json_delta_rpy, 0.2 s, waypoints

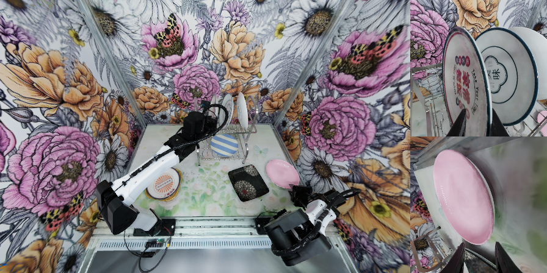R 163 -427 73, 69 -4 -72, -72 10 -69, 35. L 396 12 388, 85 -49 -19, -47 -87 12, 26. Camera -65 57 796, 65 -1 -76, -1 -100 0

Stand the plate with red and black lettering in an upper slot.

{"right": {"position": {"x": 3.0, "y": -6.5, "z": 0.1}, "rotation": {"roll": -2.1, "pitch": -1.0, "yaw": 0.0}}, "left": {"position": {"x": -21.6, "y": 8.6, "z": -5.6}, "rotation": {"roll": 1.5, "pitch": 1.9, "yaw": 0.6}, "grip": 0.31}}
